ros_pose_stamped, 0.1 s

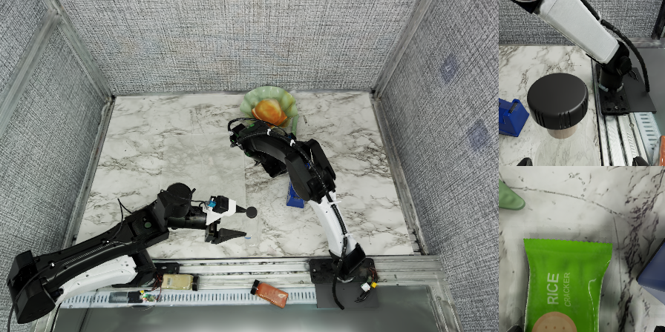R 381 -131 26, 18 -52 -84, -90 -43 7, 77. L 90 3 223, -2 -96 -29, -100 1 2, 61. Camera -167 -19 965, 50 0 -87, -2 -100 -1
right_pose: {position: {x: 0.3806, y: -0.1307, z: 0.0260}, orientation: {x: 0.816, y: -0.502, z: 0.223, w: 0.179}}
right_gripper: {position: 0.0770}
left_pose: {position: {x: 0.0900, y: 0.0033, z: 0.2230}, orientation: {x: 0.567, y: -0.568, z: 0.414, w: 0.430}}
left_gripper: {position: 0.0607}

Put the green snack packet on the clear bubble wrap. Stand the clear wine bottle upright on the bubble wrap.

right_pose: {position: {x: 0.3969, y: -0.1369, z: 0.0178}, orientation: {x: 0.814, y: -0.510, z: 0.235, w: 0.148}}
right_gripper: {position: 0.0779}
left_pose: {position: {x: 0.0999, y: -0.0209, z: 0.2370}, orientation: {x: 0.568, y: -0.549, z: 0.442, w: 0.425}}
left_gripper: {position: 0.0549}
